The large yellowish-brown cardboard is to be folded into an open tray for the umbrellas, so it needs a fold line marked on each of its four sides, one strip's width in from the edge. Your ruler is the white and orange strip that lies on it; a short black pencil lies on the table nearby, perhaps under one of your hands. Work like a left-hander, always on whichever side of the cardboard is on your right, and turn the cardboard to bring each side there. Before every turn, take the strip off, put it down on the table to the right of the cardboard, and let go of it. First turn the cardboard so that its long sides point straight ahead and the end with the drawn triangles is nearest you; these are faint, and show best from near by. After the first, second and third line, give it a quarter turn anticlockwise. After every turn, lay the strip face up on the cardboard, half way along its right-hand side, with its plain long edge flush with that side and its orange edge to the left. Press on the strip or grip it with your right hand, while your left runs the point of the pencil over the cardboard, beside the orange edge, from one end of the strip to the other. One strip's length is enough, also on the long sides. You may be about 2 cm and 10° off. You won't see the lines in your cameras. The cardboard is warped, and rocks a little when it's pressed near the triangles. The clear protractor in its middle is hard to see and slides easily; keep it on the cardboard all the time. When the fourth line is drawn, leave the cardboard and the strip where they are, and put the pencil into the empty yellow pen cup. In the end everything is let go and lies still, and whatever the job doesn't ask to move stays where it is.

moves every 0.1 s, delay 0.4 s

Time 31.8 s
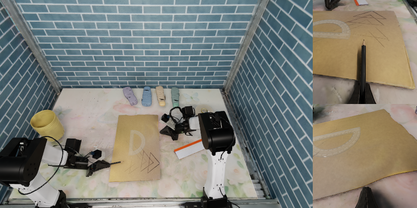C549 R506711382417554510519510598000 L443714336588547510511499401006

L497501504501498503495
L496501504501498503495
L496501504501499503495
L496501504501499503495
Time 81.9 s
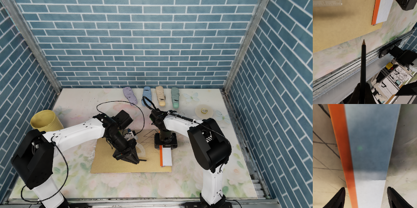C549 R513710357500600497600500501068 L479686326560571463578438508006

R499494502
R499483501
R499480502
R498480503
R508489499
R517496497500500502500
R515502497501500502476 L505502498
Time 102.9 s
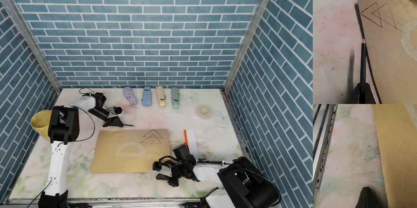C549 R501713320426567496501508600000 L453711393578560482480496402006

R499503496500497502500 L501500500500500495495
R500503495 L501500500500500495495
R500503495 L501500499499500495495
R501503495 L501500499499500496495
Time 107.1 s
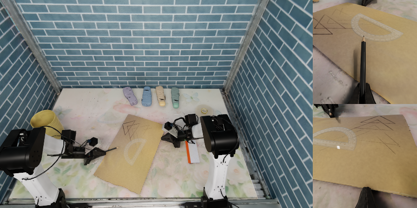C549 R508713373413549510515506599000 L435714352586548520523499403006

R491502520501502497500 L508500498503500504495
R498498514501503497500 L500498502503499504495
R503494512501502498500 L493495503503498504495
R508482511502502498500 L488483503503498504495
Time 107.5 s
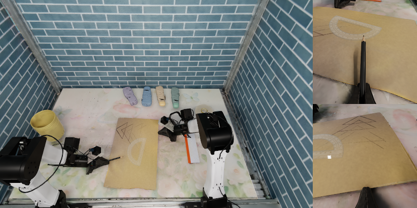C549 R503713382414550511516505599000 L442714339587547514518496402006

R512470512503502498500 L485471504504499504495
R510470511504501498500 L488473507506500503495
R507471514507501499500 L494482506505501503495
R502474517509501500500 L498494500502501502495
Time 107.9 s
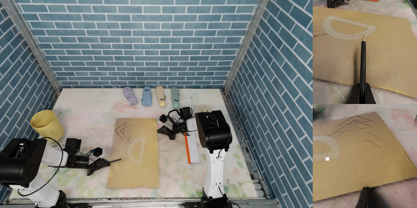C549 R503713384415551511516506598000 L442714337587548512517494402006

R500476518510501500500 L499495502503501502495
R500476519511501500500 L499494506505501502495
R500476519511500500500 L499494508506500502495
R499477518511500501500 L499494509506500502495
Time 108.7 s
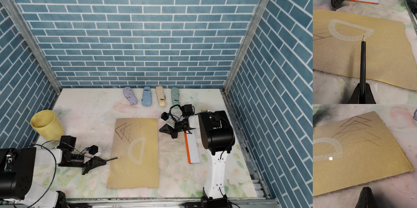C549 R505710383416553509517511598000 L439708337586549512518494402006

hold
hold
hold
hold
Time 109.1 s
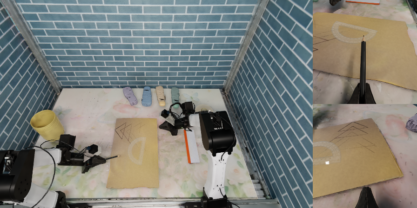C549 R505706386416552512517504598000 L439707338586550514518498402006

hold
hold
R500502499
R500502499
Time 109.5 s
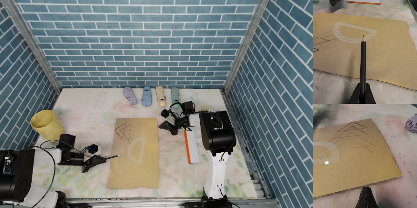C549 R505705387416552513517504598000 L439707339585550515518499402006

R500502499
R500502499
R500502499
R500502499
R500502499
R500502499
R500491499497504498500 L500491500498499501495
R500480499494508496500 L500482500497499501495
R514473492485520489540 L501472499484493505495
R527466484478531483540 L502470496470487508495
R539475473472539478540 L508474489457481511495
R547492465467543476537 L512482482449478513495
R552510460462546475529 L516490476445475515495
R555518456460547474512 L518494475444474516495
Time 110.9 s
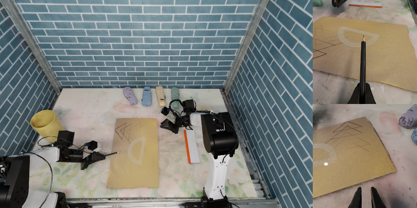C549 R508701388421558519528507596026 L439700341584552516520498402006

R557517454461548474500 L519496476445472517495
R557510455463547473500 L519499478446472518495
R556507459466547473500 L519500479447472519495
R555509460468547472500 L520499479448472519495
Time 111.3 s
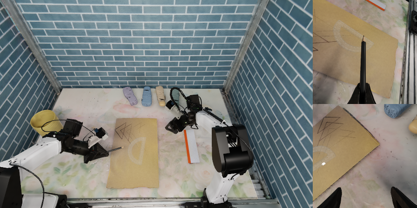C549 R521694382446579529565518574074 L445691338576564505535465413006

R548516463473538477500 L521497479448473519495
R541522465477528482500 L521496479449473519495
R528515473485518489500 L517496481456477517495
R517507482491511493500 L513496482463481513495
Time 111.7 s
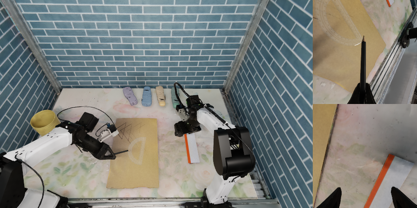C549 R536698372478596516593516533075 L454688332568572486557437447006

R508504486494506495500 L507496485474487509495
R505504488495503496500 L503498489483491506495
R504504488495502497500 L500498492489495503495
R504504488495502498500 L500499494492497502495
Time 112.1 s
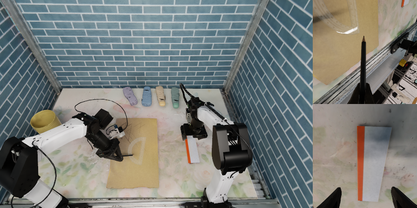C549 R546702366494600502600505506075 L462686328561573470574433489006

R503504489496502498500 L500499494493498502495
R502503492497501499500 L500500495494498502495
R501501496 L500500496495499501495
L500500497497499501495
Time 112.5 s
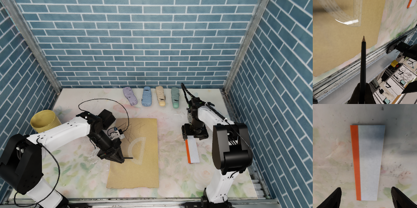C549 R547702366497600501600503503075 L463685326560571465577436503006

hold
hold
hold
hold
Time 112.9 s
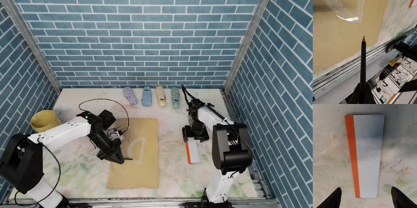C549 R548703363498600497600502501075 L463685325560571463578438507006

hold
R499508500
R499517500
R499525499
R498528502
R498524506
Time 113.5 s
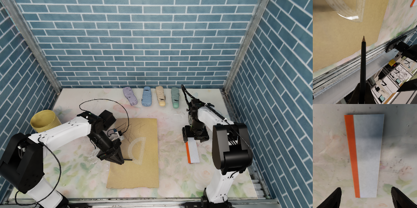C549 R548703363498600497600502501075 L463685325560570462578438509006

R498519508503500500500
R498515509504500500500
R498514508503500500500
R498510506
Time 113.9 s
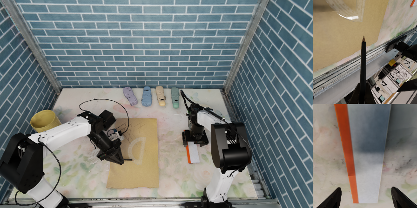C549 R549710360498600494600502501075 L463685325560570462578438509006

R498507505
R498503504
R498503504
R498503503
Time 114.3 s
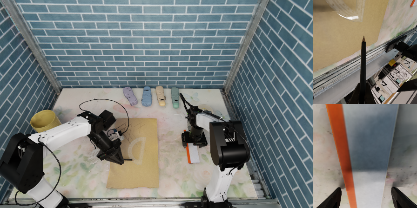C549 R548714361498600496600502501075 L463685325560570462578438509006

R498503503
R499502502
R499502502
R499502502
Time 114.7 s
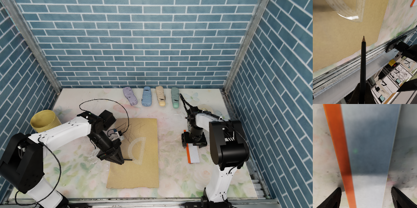C549 R548715361498600496600502501075 L463685325560570462578438509006

R499502502501500500478
R499502502501500500478
R500502501500500500488
R501502500500501500495
R501502500500501500495
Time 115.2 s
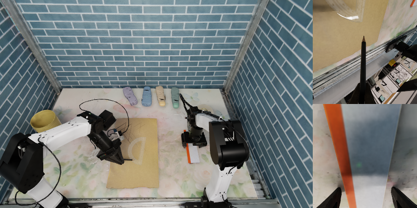C549 R548715362498600496600502501075 L463685325560570462578438509006

R501502500500501500495
R501495500500501500505
R501489500
R489473500
R477458499
R456458499
R442464496
R435473491500501502500
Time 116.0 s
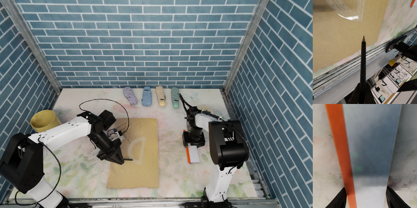C549 R548715362498600497600502501058 L463685325560570462578438509006

R435478490500503502500
R435482492499505502500
R435486492498506501500
R435491493498506501500
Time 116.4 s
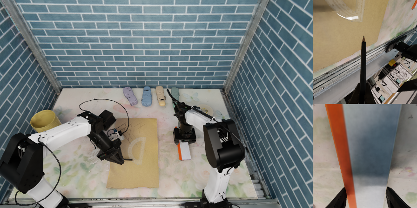C549 R533708363499600498600502505058 L463685325560570462578438509006

R437495492498505501500
R459506493498505501500
R481514495498505501500
R497514498499505501500
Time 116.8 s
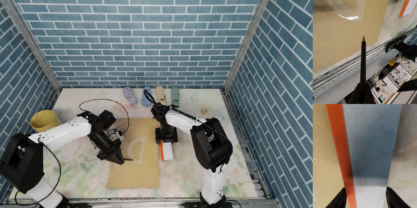C549 R510705361498600499600502506058 L463685325560570462578438509006

R501513501499504501500
R500506502
R499501502
R500497501
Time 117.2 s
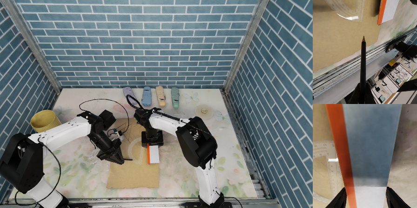C549 R496709358499600498600501505058 L463685325560570462578438508006

R501496500
R502496499
R502496499
R502496499
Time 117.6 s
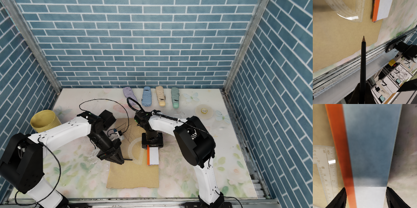C549 R496712358499600498600501503058 L463685325560570462578438508006

R501496499
R499496499
R499496499
R499496499
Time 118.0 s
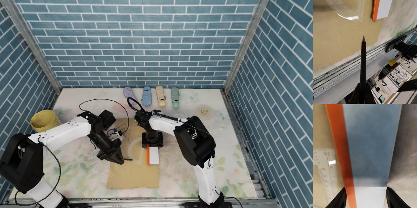C549 R496712359498600498600502502058 L463685325560570462578438508006

R500496499
R500496500
R500496500
R499496501
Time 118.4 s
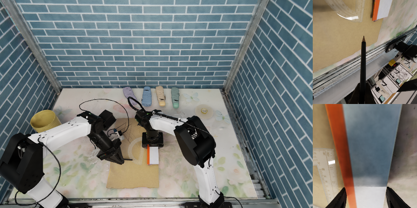C549 R496712359498600497600503502058 L463685325560570462578438508006

R499496501
R499496501
R499496502
R499497501
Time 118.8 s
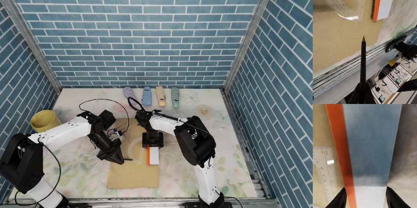C549 R497712358498600497600502502058 L463685325560570462578438508006

hold
hold
hold
hold
R500504501
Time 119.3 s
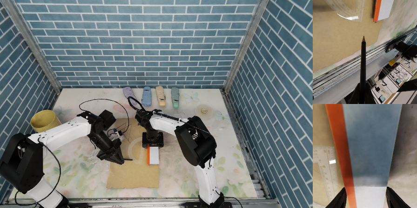C549 R497711358497600497600503502058 L463685325560570462578438508006

R500507501
R500507501501500500515
R500507500500500500516
R501507499500500500511
R501507499
R501507499
R501506499
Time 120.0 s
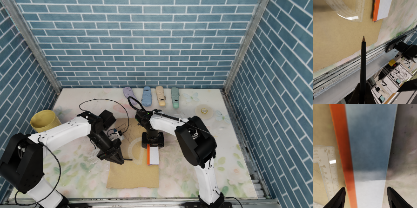C549 R496711358497600497600503502067 L463685325560570462578438508006

R501494499
R500482499
R500479500
R499478502
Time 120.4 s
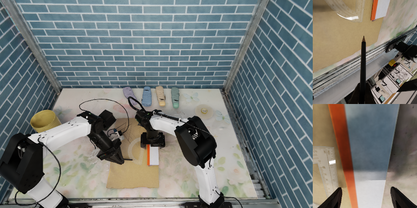C549 R496712358497600498600503502073 L463685325560570462578438508006

R507485500501500499500
R516492497
R515501497499500497476 L506503498
R513508498499499497476 L511505496
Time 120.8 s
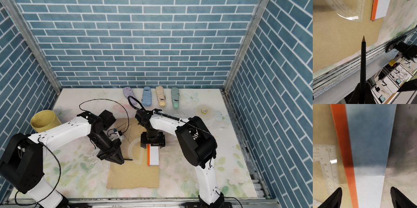C549 R496709358497600498600503502073 L463685325560570462578438508006

R506511500500499498487 L521509493
R504512500 L527514491
R503512501 L528522491
R501511502 L527529494
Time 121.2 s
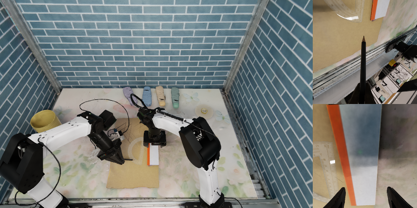C549 R499707358497600498600503500056 L464685325560571462578438508006

R501513502 L519531499499497501495
R502515501 L512531503499497501495
R502514501 L506529504499497501495
R503512501499498497500 L503527504
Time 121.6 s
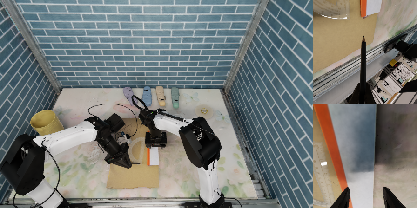C549 R500709357498600497600502500050 L472687321560570462578437505006

R502510501499498497500 L497526503
R503510501499499497500 L492526504
R503510500499499497500 L492521503
R503510501499499497500 L494516502
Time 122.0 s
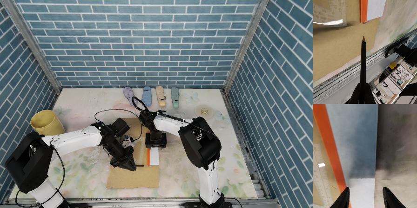C549 R500711357497600498600503500050 L476694321561570463577437507006

R503508500499499497500 L496513501
R502505500 L496512499
R502504500 L496512499
R502503500 L495512499
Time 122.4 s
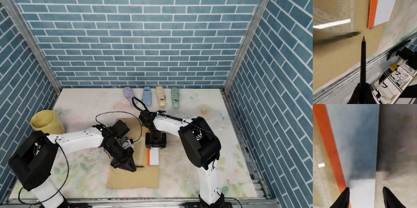C549 R500712358497600498600503500050 L475697322561570463577437508006

R502503500 L496511499
R502503500 L497506499
R502503500 L498506499
R502503500 L498506499
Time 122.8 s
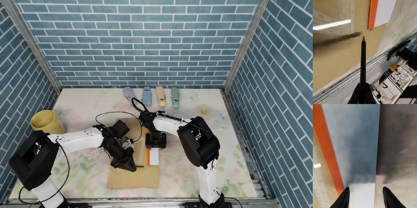C549 R500713358498600498600502501050 L475698322561570463577437507006

R502503500 L498505499
R502503500 L498505499
R502503500 L497505499499500503495
R502503500 L497505499499500503495
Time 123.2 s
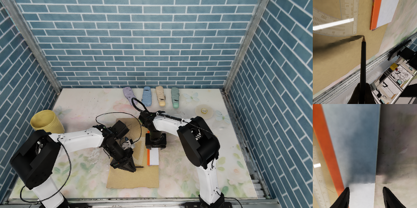C549 R500713358498600498600502501050 L475699322561570463577436507006

R502503500 L497504506500499503495
R502503500 L497503513500498503495
R502503500 L498503523502497503495
R502503500 L498504531505495504495
R502503500 L498505537508494505495
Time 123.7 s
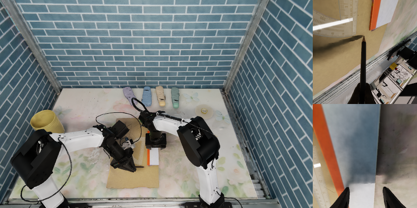C549 R500713358498600498600502501050 L475699322562569462576435507006

R502503500 L498505540510494505495
R502503500 L497504543509495505495
R502503500 L497504544508496505495
R502503500 L496503542506497505495
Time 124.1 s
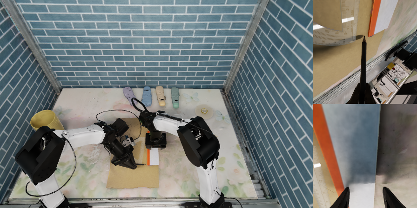C549 R500713358498600498600502501050 L476699326564567462575435510006

R502503500 L495502538505499505495
R502503500 L494502536503499505495
R502503500 L494502535503500505495
R502503500 L493502535502500505495
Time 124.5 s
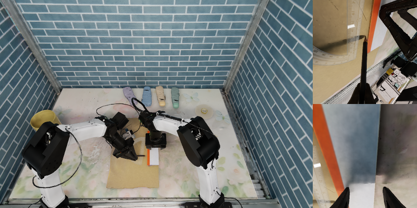C549 R500713358498600498600502501050 L476700337565569468575434510006

R502503500 L493502534502500505495
R502503500 L492502534502500505495
R502503500 L492501532502500505495
R502503500 L493502532502500505495
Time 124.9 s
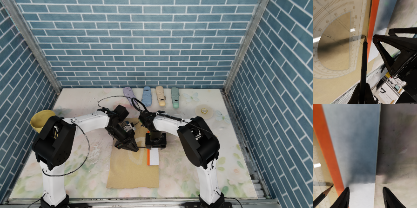C549 R500713358498600498600502501050 L476700348565570470575434509006

R502503500 L493501532501500505495
R502503500 L493501532501500504495
R502503500 L492501531500500505495
R502503500 L492501524500500504495
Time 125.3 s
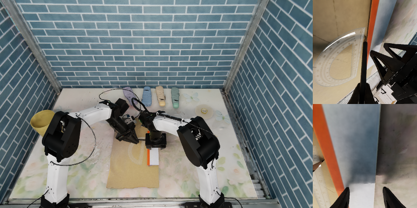C549 R500713358498600498600502501050 L476700359565570471575434508006

R502503500 L493501518500500505495
R502503500 L493501508499500505495
R502503500 L494502504499500504495
R502503500 L494502502499499504495
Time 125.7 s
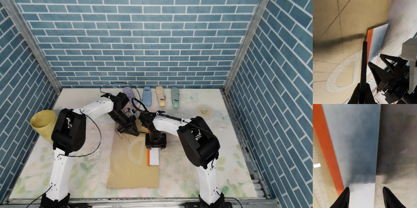C549 R500713358498600498600502501050 L476700368565570472575434508006

R502503500 L494502502499499504495
R502503500 L494502502499499504495
R502503500 L494502502499499504495
R502503500 L494502502500499504495
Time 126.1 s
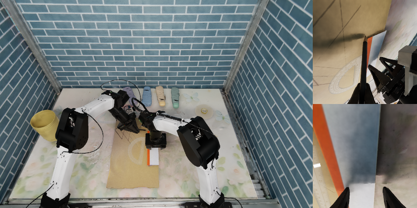C549 R500713358498600498600502501050 L476699372564571471575435507006

R502503500 L494502502500499503495
R502503500 L495503501500499503495
R502503500 L495502501
R502503500 L496502500
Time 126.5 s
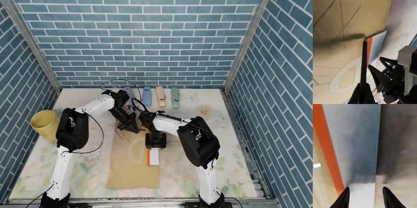C549 R500713358498600498600502501050 L476699373564571471576435507006

R502503500 L497502500
R502503500 L497502500
R502503500 L497502500
R502503500 L500496499503497502495
R502503500 L503489498506494502495
R502493500 L503479497510491503495
R502483500 L504468497514488503495
R501478501 L497465492512491500495
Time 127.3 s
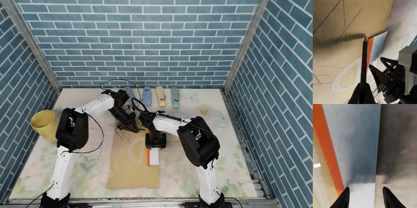C549 R500713358498600498600502501050 L475699373563572471576436507006

R500475501 L491463487510496495495
R495478500500500502526 L488462484508500491495
R492481499500500504526 L486461482507502489495
R487483500500500505514 L491462485507504488495
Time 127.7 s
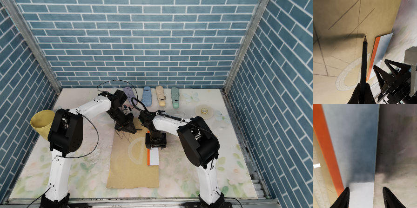C549 R501712358499600498600501501050 L471699371558579482581443511006

R484484499500500506500 L499463486508506487495
R485486498500500506500 L509467489507507486495
R488489496499501505500 L514471491506507487495
R491491495498501505500 L517473494506506487495
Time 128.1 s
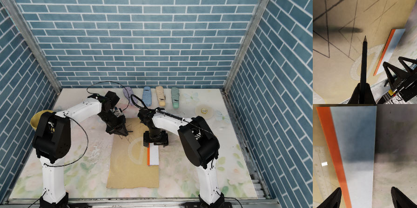C549 R501709359500600498600500501075 L462696366554583486584448515006

R492491496498501504500 L518473495506506487495
R492491496498501504500 L519473495506506487495
R492491496499501504500 L519472495506506487495
R493493497499501504500 L518474496505505487495
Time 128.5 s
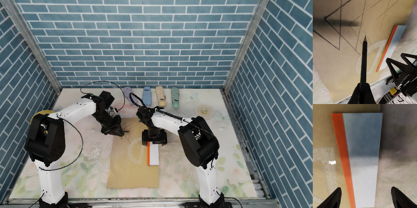C549 R499707360499600499600501502075 L457694364554583487584448514006

R495494497499501503500 L516480496503504488495
R497494499 L514488496500503491495
R498494500 L511495497499502493495
R499495501 L508498498499501495495
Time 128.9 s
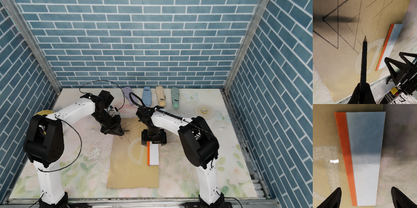C549 R498706359497600498600503502075 L458691364555583489583446511006

R500496501 L504499499499500497495
R500496501
R500496501
R500497501
